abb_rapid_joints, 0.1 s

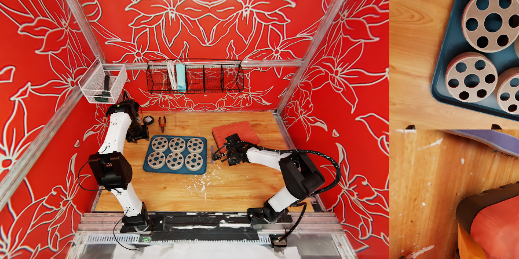R joints 27 90 46 -16 9 -76, 333 -165 44, 51 9 -85, 84 16 52, 83. L joints 1 105 106 -85 0 -8, 357 315 192, 11 -1 -99, 18 -98 3, 59. Camera -143 45 865, 64 -2 -77, -5 -100 -2
T_ROB_R: MoveAbsJ [27.1,90.3,46.4,-15.9,8.9,-76.0], vmax, fine, tool0;
T_ROB_R: g_MoveTo 82.8;
T_ROB_L: MoveAbsJ [1.3,104.8,105.7,-85.0,0.2,-8.4], vmax, fine, tool0;
T_ROB_L: g_MoveTo 59.5;

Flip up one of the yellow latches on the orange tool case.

T_ROB_R: MoveAbsJ [26.8,92.0,44.8,-13.2,9.0,-76.0], vmax, fine, tool0;
T_ROB_R: g_MoveTo 78.2;
T_ROB_L: g_MoveTo 60.1;
